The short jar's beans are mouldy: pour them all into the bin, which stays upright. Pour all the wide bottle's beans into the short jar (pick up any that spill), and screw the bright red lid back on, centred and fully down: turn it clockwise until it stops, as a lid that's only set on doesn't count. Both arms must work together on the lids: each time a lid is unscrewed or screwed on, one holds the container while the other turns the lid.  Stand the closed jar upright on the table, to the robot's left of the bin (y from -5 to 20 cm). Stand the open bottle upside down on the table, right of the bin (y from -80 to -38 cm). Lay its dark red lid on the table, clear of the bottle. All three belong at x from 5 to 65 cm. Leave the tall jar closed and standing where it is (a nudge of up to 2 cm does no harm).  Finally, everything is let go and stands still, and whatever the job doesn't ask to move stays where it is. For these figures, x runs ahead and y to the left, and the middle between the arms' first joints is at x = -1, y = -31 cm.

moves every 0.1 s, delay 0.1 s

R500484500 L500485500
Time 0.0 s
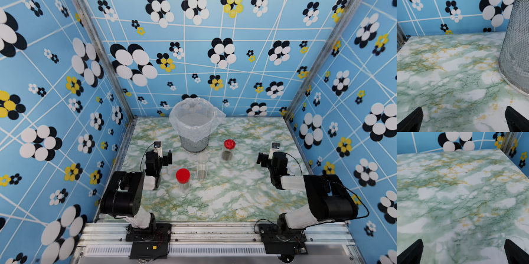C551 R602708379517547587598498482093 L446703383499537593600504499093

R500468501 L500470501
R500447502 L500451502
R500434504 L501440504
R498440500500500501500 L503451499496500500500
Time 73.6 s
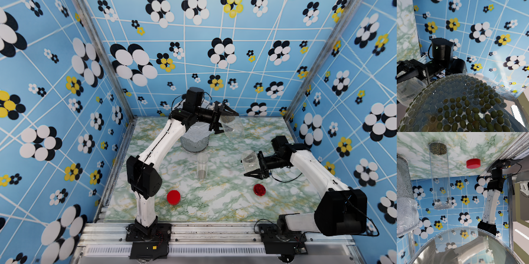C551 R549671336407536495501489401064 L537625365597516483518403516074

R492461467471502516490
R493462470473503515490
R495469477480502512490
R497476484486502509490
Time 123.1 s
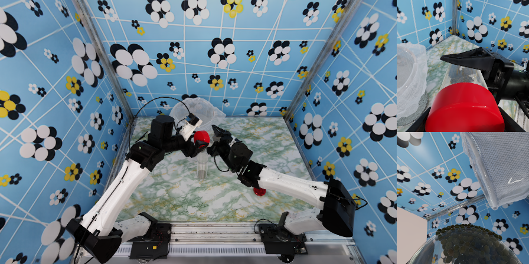C551 R511643367451500587461590478079 L504634350578541546555489417069

R498497498 L500503500
R498495499 L500503500
R499495499 L500503500
R499494499 L499503500
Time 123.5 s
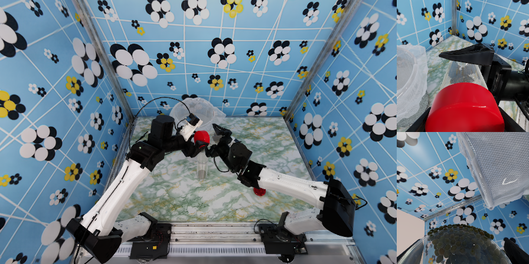C551 R511644367451502587462590477092 L504634350578541546554490417069

R499494499 L499503500
R505494488 L500503500
R512494477 L500503500
R520493465 L499503500
R529491459 L498503500
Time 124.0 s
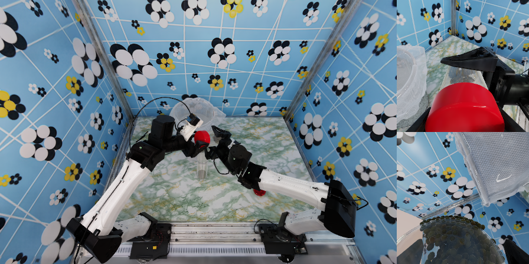C551 R509644362447502585463589475092 L505635351579542545554490416069

R534500480500506499500 L496498499
R541513491498512496500 L495495497
R543523492496514493500 L495494497
R539528496495515492500 L495495497
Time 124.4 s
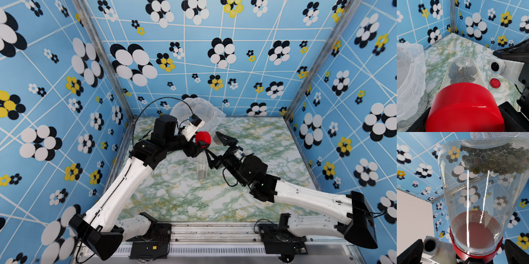C551 R512636347439494579458587475092 L506637351578544545553491416069

R545523507496518493500 L480494497500496503490
R550522518496522493500 L467494497500493506490
R549526520496521492500 L465495498499492507490
R555525529496524492500 L462498496498492509490
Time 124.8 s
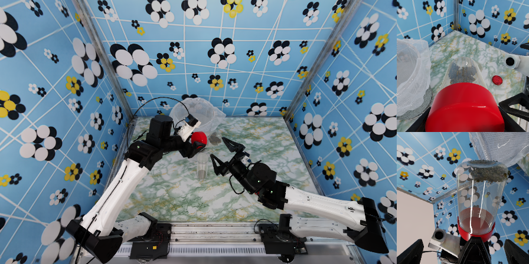C551 R518636343441494581458587476092 L500636350575546547556493418069

R559523536496527493500 L460504495497491511490
R561524541496529492500 L457508495495490512490
R563525541496529492500 L457513495494491513490
R564525539495529493500 L458516495493491514490
